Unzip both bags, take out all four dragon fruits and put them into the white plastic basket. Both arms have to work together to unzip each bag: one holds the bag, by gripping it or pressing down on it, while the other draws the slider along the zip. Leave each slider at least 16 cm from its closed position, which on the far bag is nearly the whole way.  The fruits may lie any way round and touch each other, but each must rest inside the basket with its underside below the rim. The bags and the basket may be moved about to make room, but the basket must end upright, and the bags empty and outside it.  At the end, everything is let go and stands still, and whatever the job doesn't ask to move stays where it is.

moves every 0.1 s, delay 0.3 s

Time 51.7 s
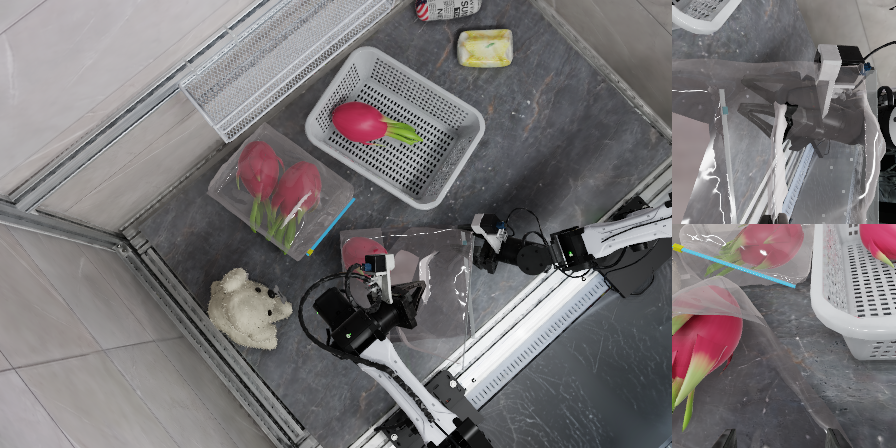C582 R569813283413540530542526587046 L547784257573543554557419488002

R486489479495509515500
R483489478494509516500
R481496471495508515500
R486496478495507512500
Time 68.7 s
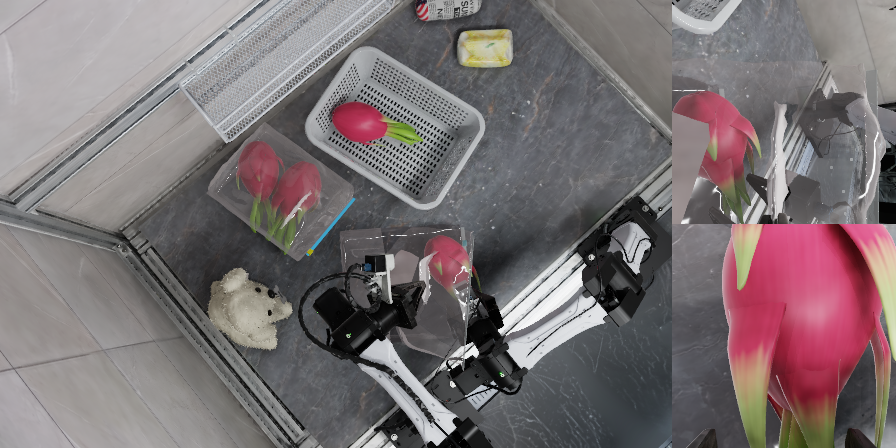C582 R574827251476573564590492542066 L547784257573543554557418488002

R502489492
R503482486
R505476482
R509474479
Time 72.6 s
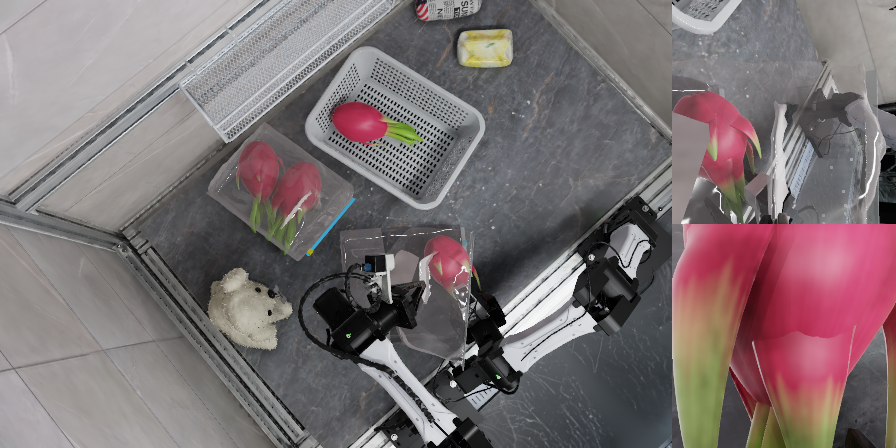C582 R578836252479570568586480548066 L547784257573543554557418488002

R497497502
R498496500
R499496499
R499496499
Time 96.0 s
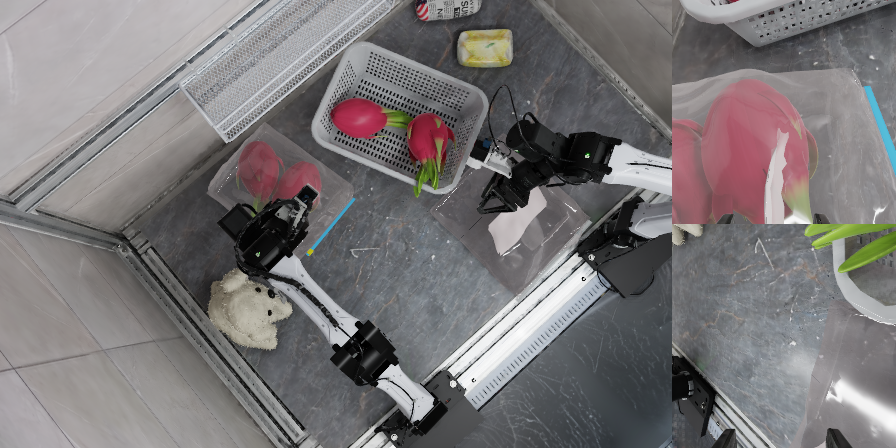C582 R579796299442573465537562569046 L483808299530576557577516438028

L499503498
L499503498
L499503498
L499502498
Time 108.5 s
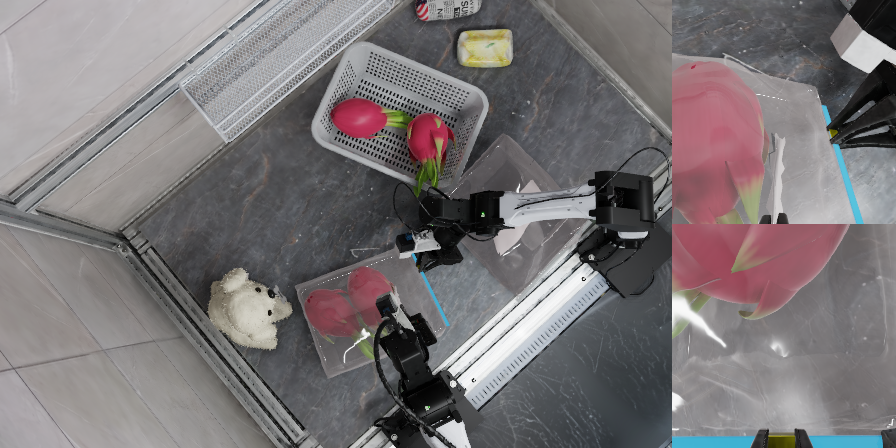C582 R551830267457570443470549582013 L539807245496574568588470538002

R496508508
R496508508
R497507507
R498506504
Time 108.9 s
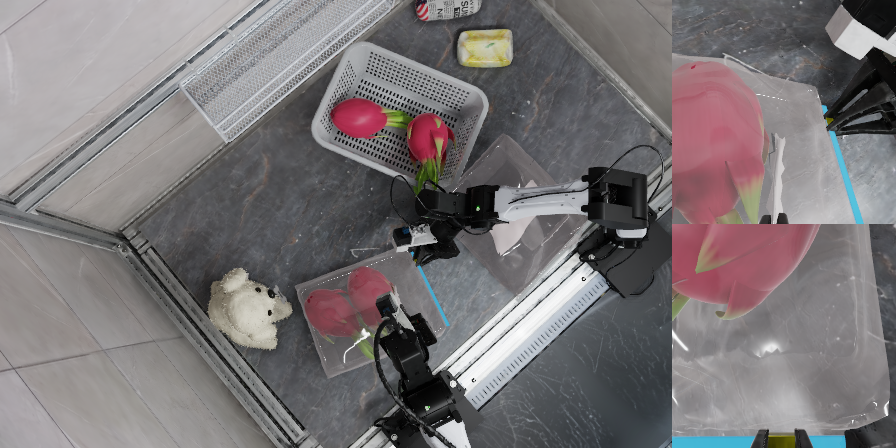C582 R549831271457570443470549582013 L539807245496574568588470538002

R499504502
R499503501
R499503501
R499503500
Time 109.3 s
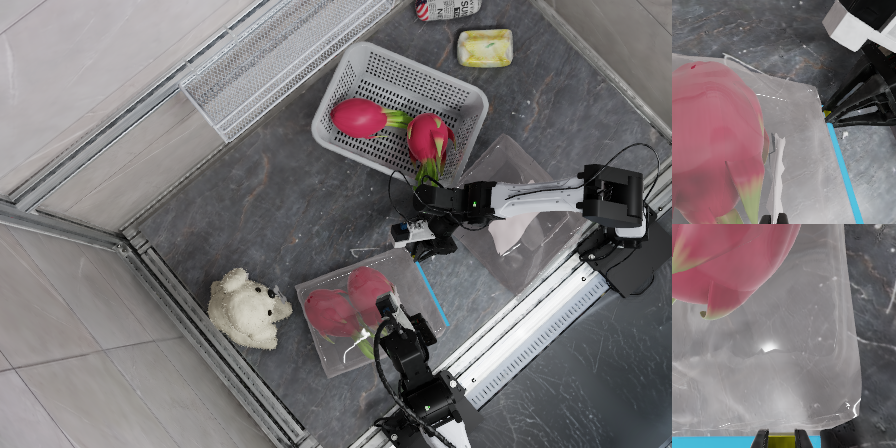C582 R549833273457570443470549582013 L539807245496574568588470538002

R499503500
R500503501
R500502500
hold
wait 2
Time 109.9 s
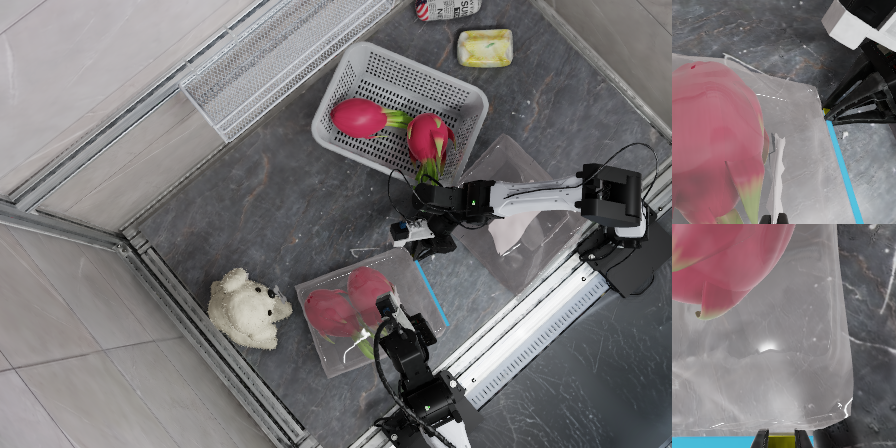C582 R548833274457570443470549582013 L539807245496574568588470538002

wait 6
R503499501500499500515
R506497502500499500515
R513492502502495502510
R519487503504492503500
R524483499507486506500
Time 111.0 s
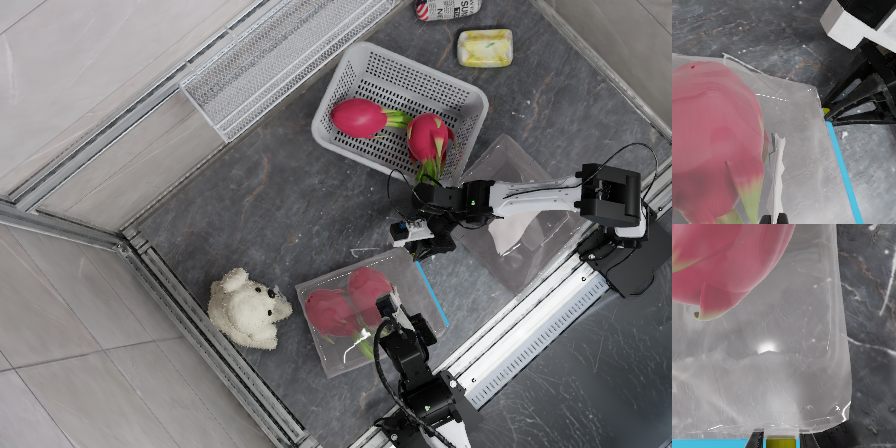C582 R548833274457570443470548582022 L539807245497574568587469538002

R528479495509482508500
R527477492510479510500
R526478489511478511500
R526481486511477510500 L498500500
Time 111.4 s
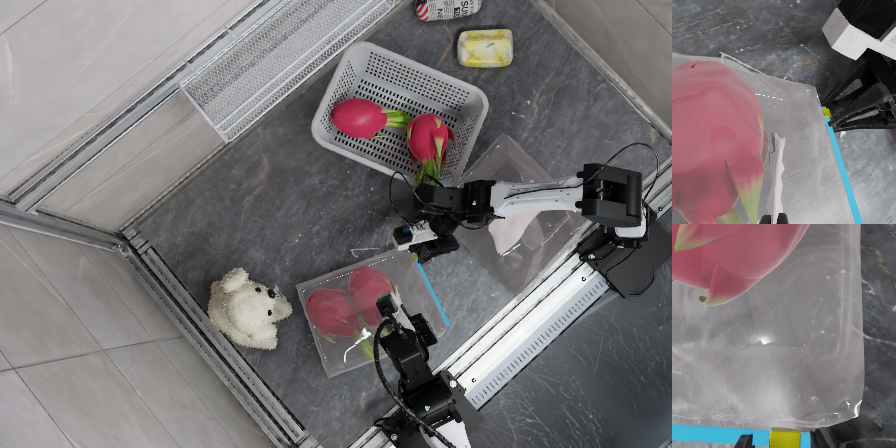C582 R550833273459571443460542581027 L539807245497573568588469537002

R527481484511476510500 L498500500
R526482486511476510500 L498500500
R524482490511477510500 L498500500
R522482492512477510500 L498500500
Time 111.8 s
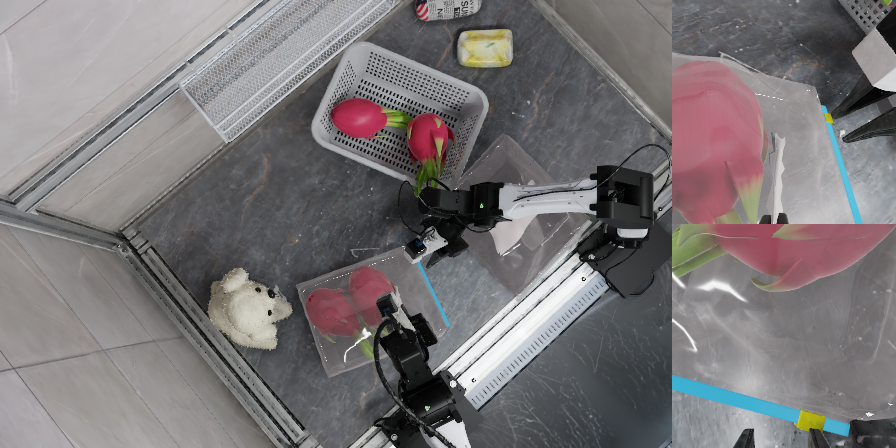C582 R554829270462573443439527575028 L539807245497573568588469537002

R520481492512477510500 L498500500
R518478492512477511500 L498500500
R517477492511477512500
R517477493511477512500
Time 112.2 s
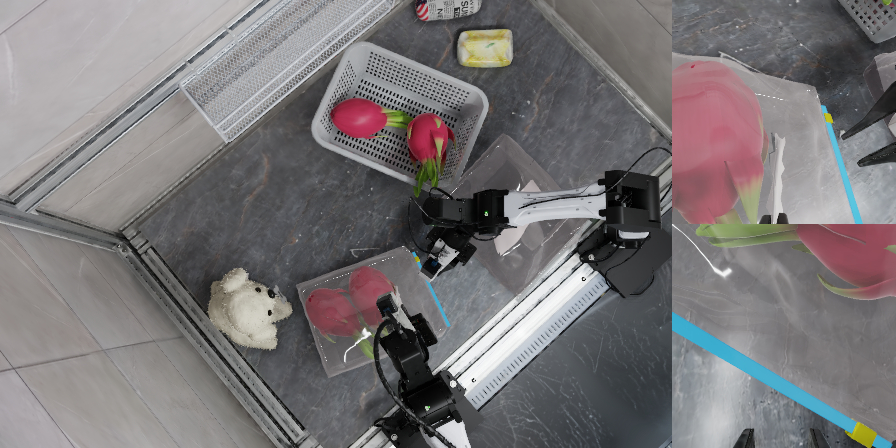C582 R559827265469576443421513560028 L539807245497573568588469537002

R517478494511477511500
R517478494512477511500 L497496500500499499499
R518479495512477511500 L495492501501499497499
R518479495512477511500 L491482502502499493499
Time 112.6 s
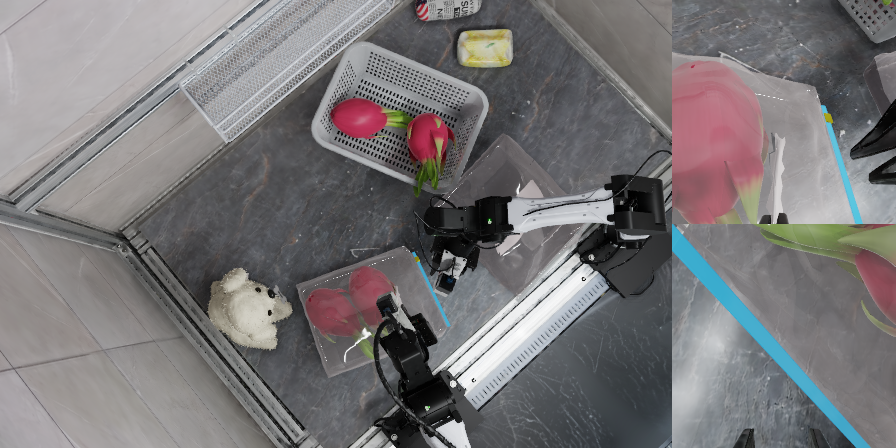C582 R561824261473579444408497540028 L539807245497573568588469537002

R517479496512478511500 L486473503504498489499
R516479497511479510500 L481464503506497486499
R516480498510480509500 L480460503508499484499
R515482500508484507500 L486463503509501486499
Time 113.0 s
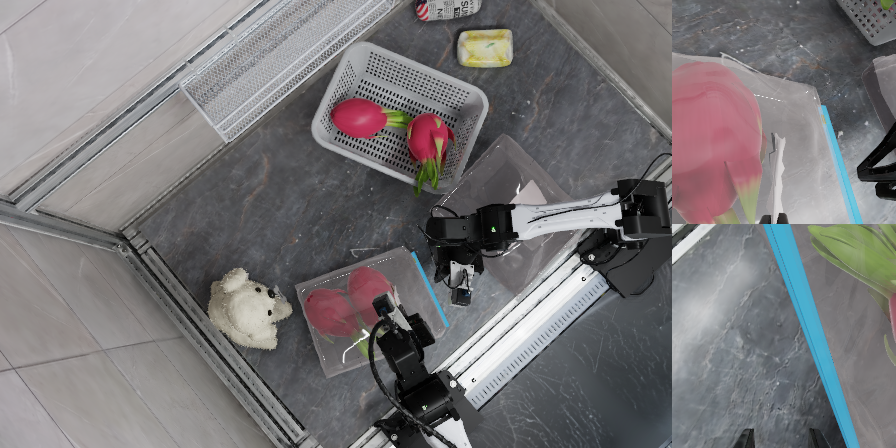C582 R563822258476582448403482516028 L537805245500574568586465538002

R516482500508484507500 L485463502510502486499
R516482499508484507500 L483463500510502485499
R515481499507485506500 L482464500510502487499
R514481499508485507500 L479468498510501487499
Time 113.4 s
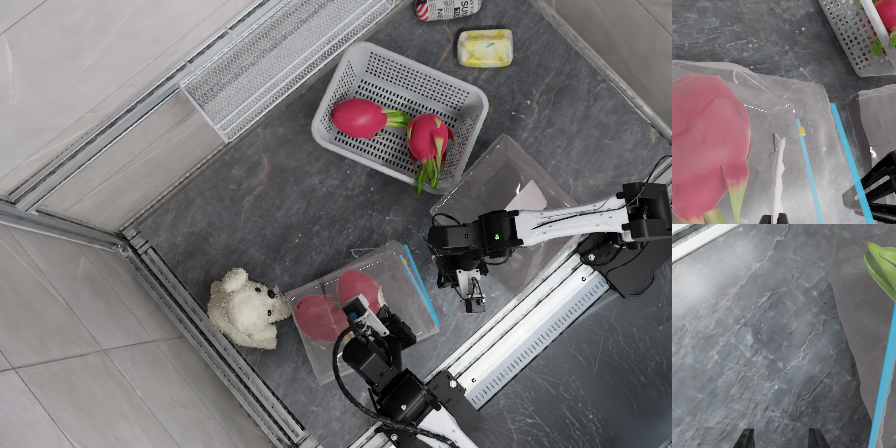C582 R564820256478585451404472495028 L529797245507571570575450543002

R514482500508486506500 L479474496510501488499
R515482501507487506500 L479475495510501488499
R514483502505490504500 L485481497508501493499
R513483503504492503500 L488486497507501495499
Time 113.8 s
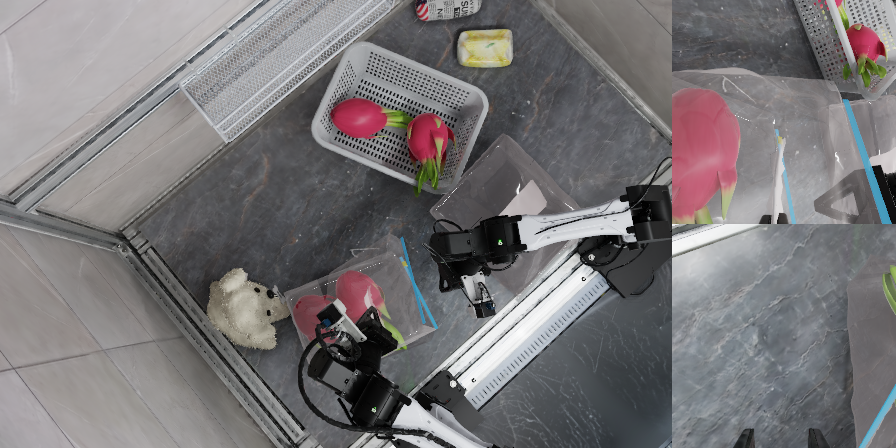C582 R565819254479586454409466477028 L521788244517564575563435541002

R513484503504493503500 L489489497506501497499
R513484502504493503500 L486488497507500497499
R513484502503494502500 L487490497506500497499
R513484503503495501500 L488491497505500498499
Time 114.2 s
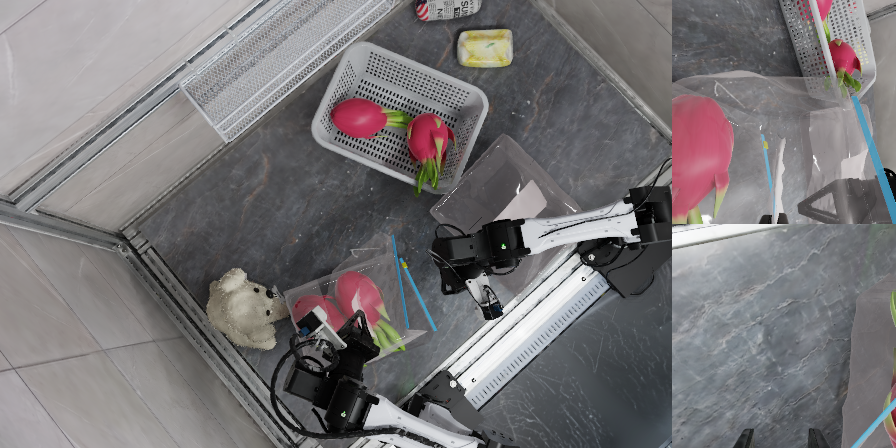C582 R566818253479588457414462465028 L515785243523558578554426539002

R513484503502496501500 L488492498505500499499
R513484503502497501500 L488492498504500500499
R513485502502497501500 L488493498504499500499
R513485503502497501500 L489493498504499500499
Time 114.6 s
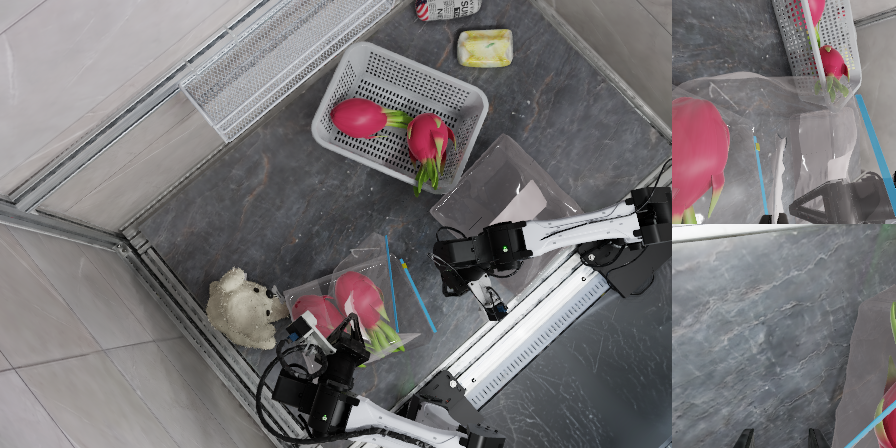C582 R567818253479588458418461458028 L512783241527554580549421537002

R513486503 L492494499504499501499
R513487504 L493495500503500502499
R513487504 L494495500503500503499
R513487504 L495495501502500503499
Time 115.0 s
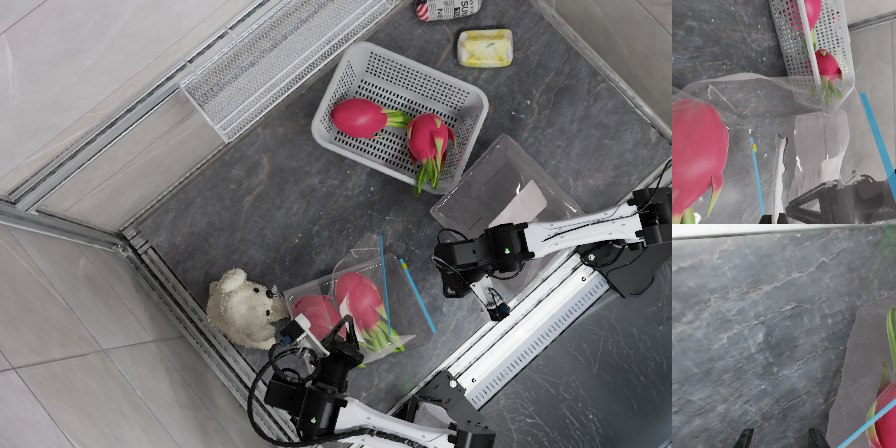C582 R567817252478589459421460454028 L510783241528551581546418536002

R513487504 L495495501502500503499
R512489504 L495495501502500503499
R509496503 L495495501502500503499
R506503503500501497500 L496496501502500502499
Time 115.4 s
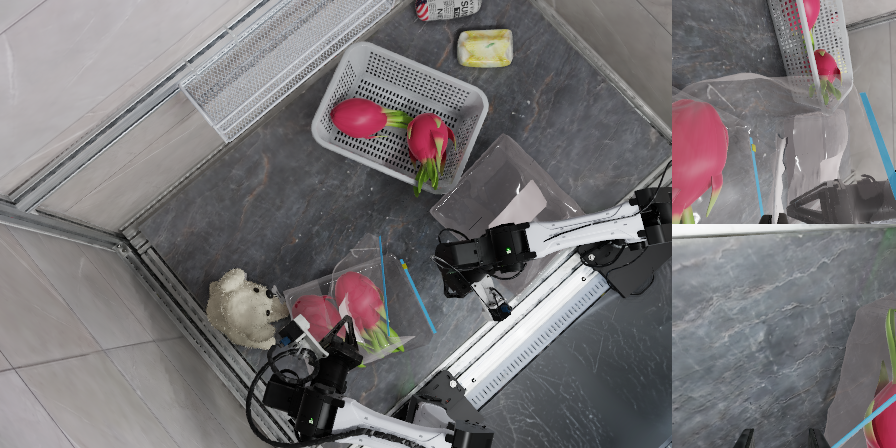C582 R567816253478589460421459453028 L510782240528551581545418535002

R504507502500501497500 L498496501
R502506501 L499497501
R501504501 L500497501
R499502500 L500498501
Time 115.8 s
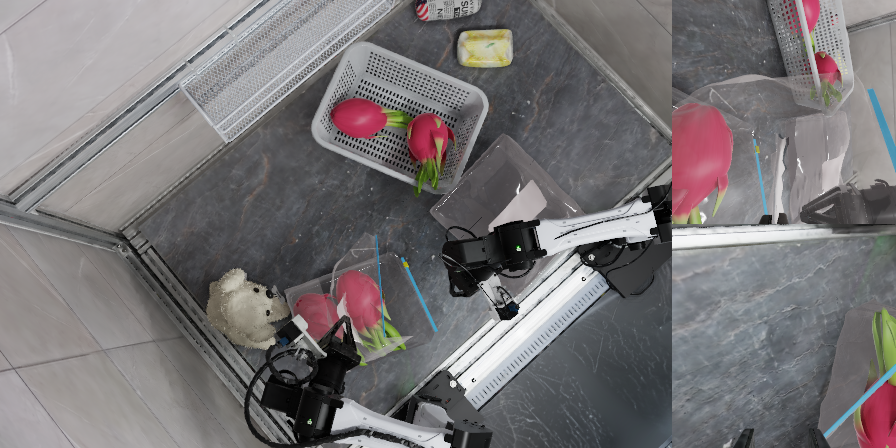C582 R570812253478589460421459453028 L509782240527551582547419535002

R499502500 L500498501
R499502499 L500498501
L500498501
L500498501
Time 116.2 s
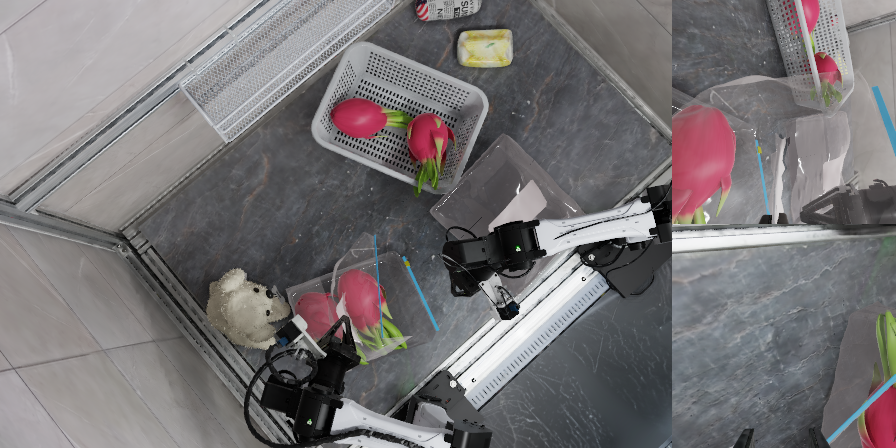C582 R570813253479589460421460453028 L508782240527551582547419535002

L500498501
hold
hold
hold
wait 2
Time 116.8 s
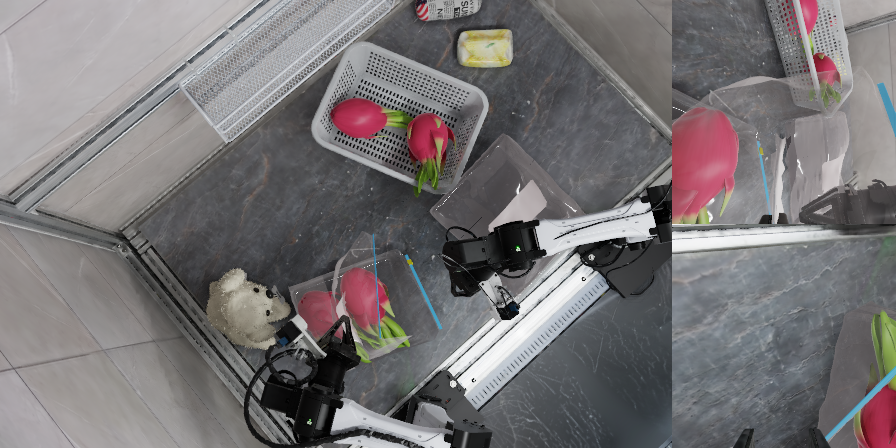C582 R570813253479589460421460453028 L508782241527550582547419534002

hold
hold
R488497498501500502528
R476492495502500505528
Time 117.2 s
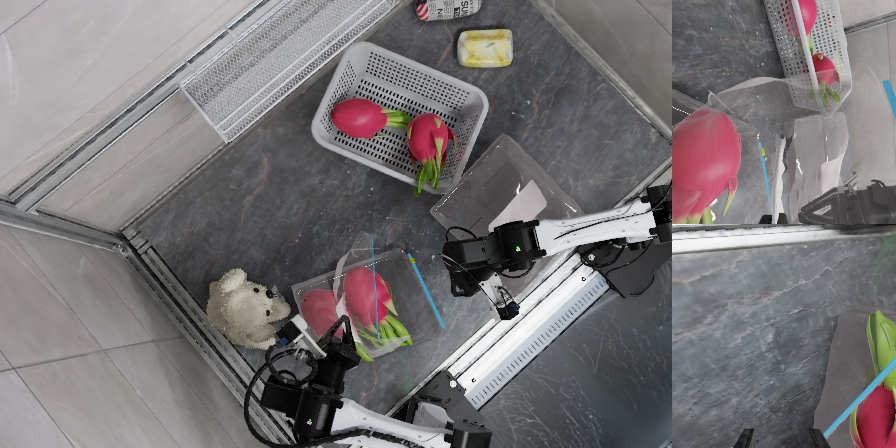C582 R570813253479589460421460454028 L508781241527550582547419534002

R462486492503500508515
R455480491503501511500
R457480490504501511500
R458486489505501510500
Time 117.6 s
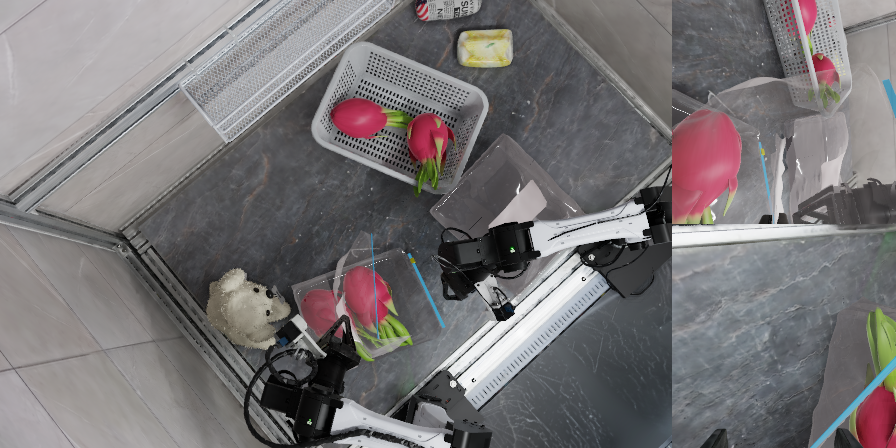C582 R567814253479589460421460454055 L508781241527550582547419534002

R456490487505501510500
R457493487506501510500
R466505484505501508500
R472515481505501507500
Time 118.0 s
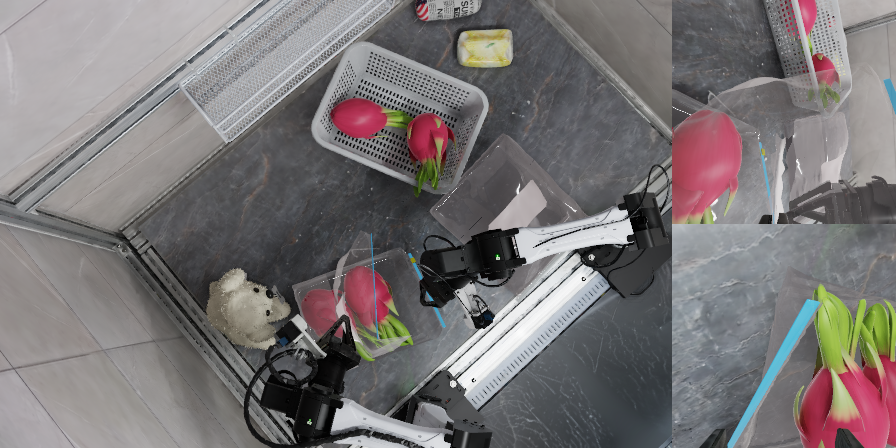C582 R554810249470588462425454453055 L508781241527550582547419534002

R477520480504500505500
R474523479503499501500
R470521480501498498500
R475512486
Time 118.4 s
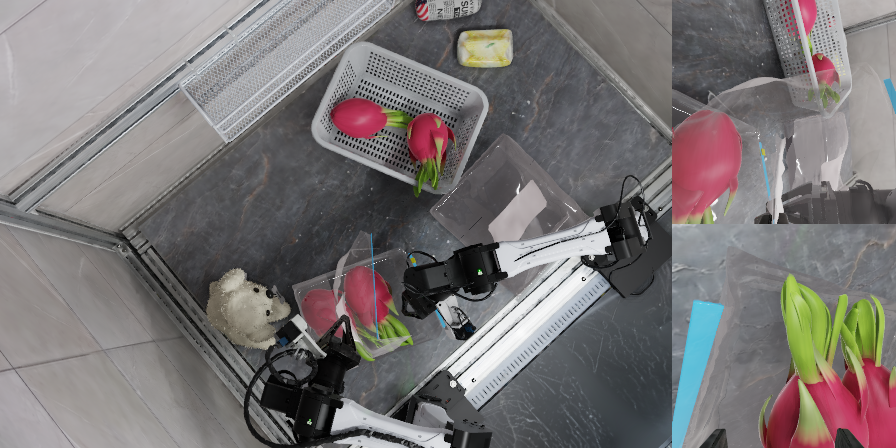C582 R545816244468588466426454450055 L508781241527550582547419534002

R485515489501499497500
R493515489500498497500
R490514487
R493511488
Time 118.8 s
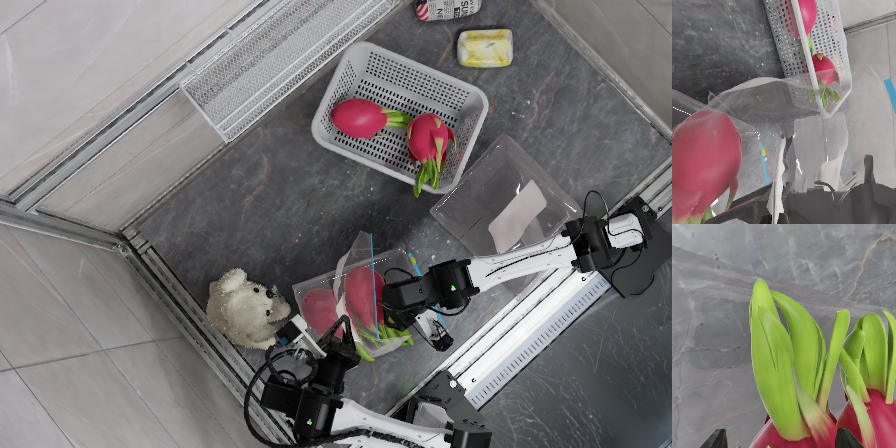C582 R537825239470590467426456449055 L508781241527550582547419534002

R494509489
R493504489
R491502489
R491502490
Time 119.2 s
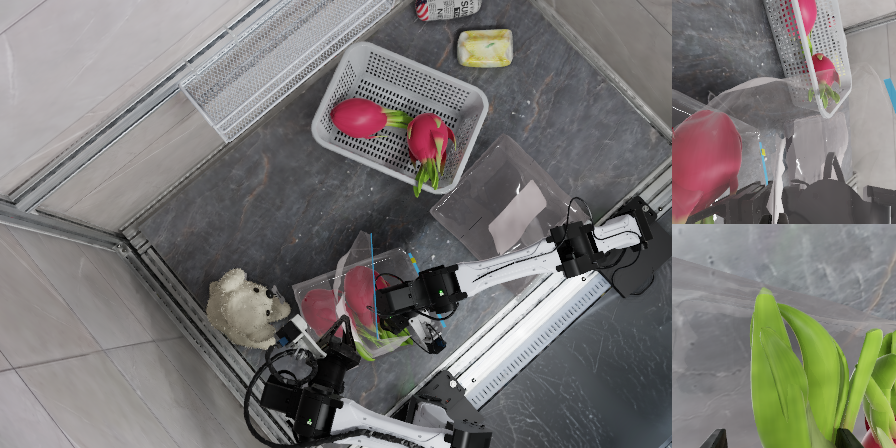C582 R536832237474591467425460448055 L508781241527550582547419534002

R491503490
R491503491
R490503491
R492505491
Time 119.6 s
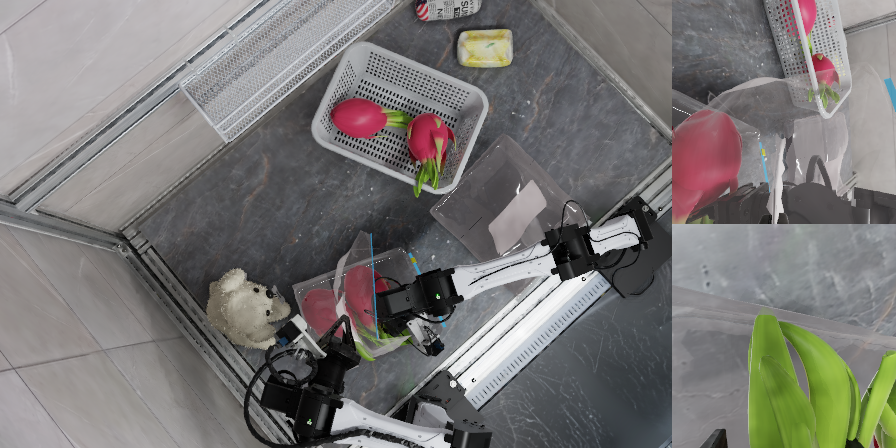C582 R535835235475591467425460448055 L508781241527550582547419534002

R493505491
R495505492
R496505493
R497505494
